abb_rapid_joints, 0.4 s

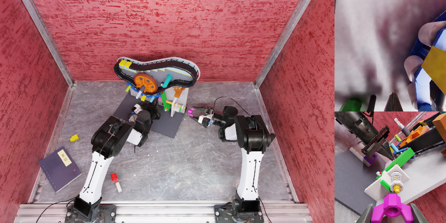R joints 1 131 58 73 -68 -49, 455 -142 107, 36 93 -2, 62 -22 75, 45. L joints -28 136 66 69 -12 -111, 532 51 103, 95 -30 0, 10 33 94, 0. Camera -132 21 962, 57 -3 -82, -1 -100 3
T_ROB_R: MoveAbsJ [1.1,131.0,57.6,73.0,-67.9,-48.9], vmax, fine, tool0;
T_ROB_R: g_MoveTo 44.9;
T_ROB_L: MoveAbsJ [-28.4,135.5,66.3,69.0,-12.4,-110.8], vmax, fine, tool0;
T_ROB_L: g_MoveTo 0.0;

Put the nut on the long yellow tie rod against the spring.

T_ROB_R: MoveAbsJ [1.5,132.0,59.1,73.8,-66.1,-49.0], vmax, fine, tool0;
T_ROB_R: g_MoveTo 0.6;
